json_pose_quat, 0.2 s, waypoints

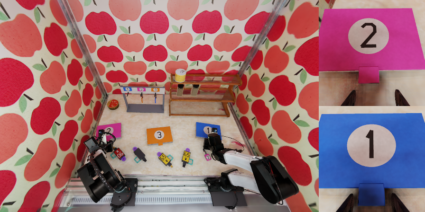R 267 -279 18, 69 -13 -71, -19 -98 0, 52. L 250 430 33, 68 6 -73, 14 -99 4, 52. Camera -131 77 889, 64 0 -77, -1 -100 0
{"right": {"position": [0.267, -0.279, 0.018], "rotation": [0.036, 0.922, -0.088, 0.376], "gripper": 0.052}, "left": {"position": [0.250, 0.430, 0.033], "rotation": [0.006, -0.928, -0.073, -0.364], "gripper": 0.052}}

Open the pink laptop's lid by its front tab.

{"left": {"position": [0.264, 0.438, 0.034], "rotation": [0.026, -0.921, -0.069, -0.382], "gripper": 0.051}}
